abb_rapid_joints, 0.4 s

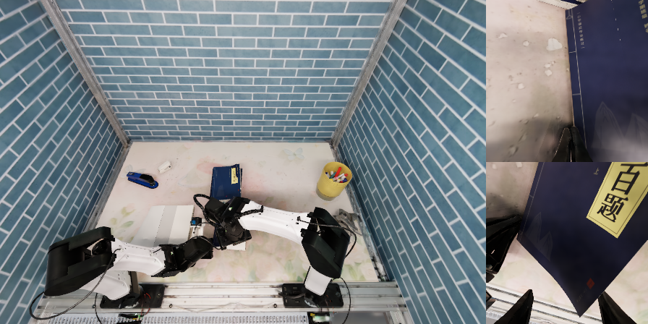R joints 59 97 70 -59 0 38, 161 -32 83, 4 6 -100, 37 -93 -4, 65. L joints -65 85 19 16 -25 -57, 187 60 14, 62 -37 -69, -13 -92 37, 0. Camera -134 -58 887, 64 -1 -77, -1 -100 1
T_ROB_R: MoveAbsJ [59.5,97.2,70.4,-58.9,0.4,37.8], vmax, fine, tool0;
T_ROB_R: g_MoveTo 65.4;
T_ROB_L: MoveAbsJ [-65.5,84.7,19.2,16.3,-24.7,-56.6], vmax, fine, tool0;
T_ROB_L: g_MoveTo 0.0;

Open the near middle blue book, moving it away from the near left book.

T_ROB_R: MoveAbsJ [61.2,90.3,65.5,-48.5,2.0,50.6], vmax, fine, tool0;
T_ROB_R: g_MoveTo 66.0;
T_ROB_L: MoveAbsJ [-65.5,84.8,19.1,16.1,-22.9,-59.0], vmax, fine, tool0;
